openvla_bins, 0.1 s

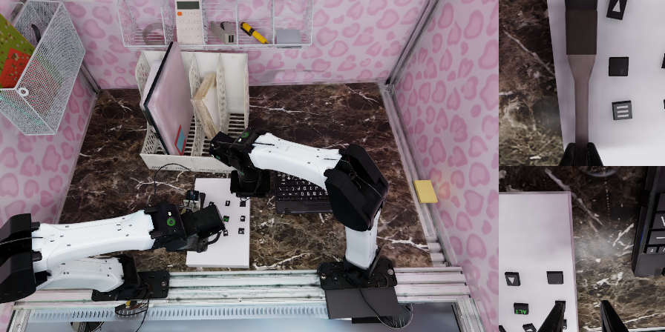R 6 83 851, 4 51 86, 100 -1 -5, 30. L -150 194 815, 1 25 97, 100 7 -3, 10. Camera 875, -2 -50 -87

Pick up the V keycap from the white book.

126 131 130 128 128 127 84 127 127 127 128 132 133 0
